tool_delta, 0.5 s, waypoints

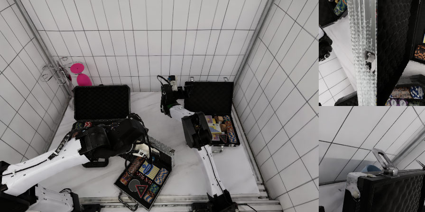R 158 713 756, 70 6 71, 59 -60 -54, 93. L -78 609 336, 34 78 54, -42 63 -65, 93. Camera 881, 0 76 65, 100 1 0

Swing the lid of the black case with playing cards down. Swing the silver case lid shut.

R500502547501500501500 L502504559500501501500
